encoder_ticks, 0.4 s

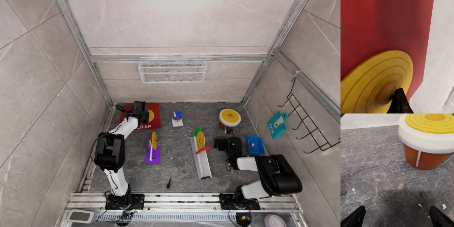R joints 5 86 17 39 3 6, 354 -289 57, 86 0 -52, -3 -100 -6, 95. L joints -8 107 77 -14 -3 -92, 510 233 142, 71 -7 -70, 69 -7 72, 0. Camera -116 60 901, 64 0 -77, 0 -100 0
2101,3026,2236,2491,2087,2119,95,1953,3262,2923,1889,2019,1004,0

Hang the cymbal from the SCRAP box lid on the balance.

2101,3026,2236,2491,2087,2119,95,1958,3225,2960,1791,2031,1028,0
